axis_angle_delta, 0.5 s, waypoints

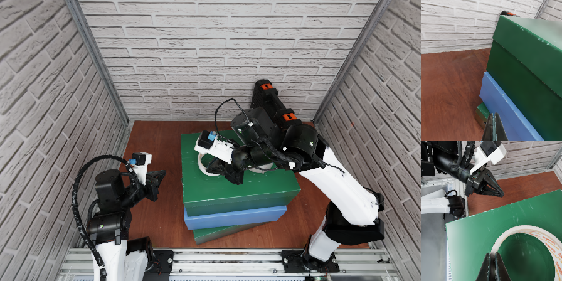R 163 67 412, 14 72 -68, 98 -18 0, 7. L 217 231 290, 78 -53 -34, -47 -85 25, 0. Camera -121 73 883, 63 -1 -78, 0 -100 1

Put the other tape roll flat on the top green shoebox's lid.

right position: 0.1 0.7 -1.9; rotation: -0.77 0.43 -0.47 0.7; gripper: 0.0
